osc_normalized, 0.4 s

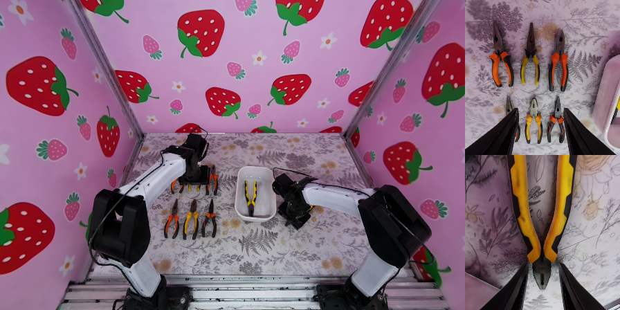R 255 -170 15, 3 -11 -99, -77 -64 5, 49. L 377 204 121, 26 0 -96, -1 -100 0, 65. Camera -49 63 797, 64 0 -77, -1 -100 -1

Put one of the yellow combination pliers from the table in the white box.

[0.007, 0.000, -0.001, -0.001, 0.011, 0.006, 0.82, 0.006, -0.001, 0.007, -0.002, -0.006, -0.003, -0.41]
